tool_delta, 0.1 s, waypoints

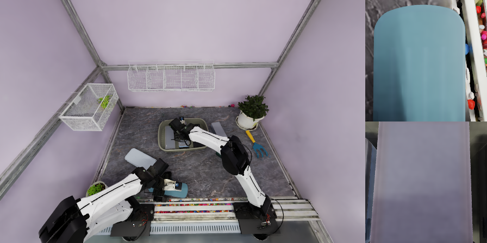R -1 734 484, -3 83 55, 100 -2 8, 68. L -78 763 151, 43 90 -6, -15 0 -99, 88. Camera 795, 0 77 63, 100 1 0

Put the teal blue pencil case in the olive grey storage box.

R492499515500500502464 L491499514499497497497
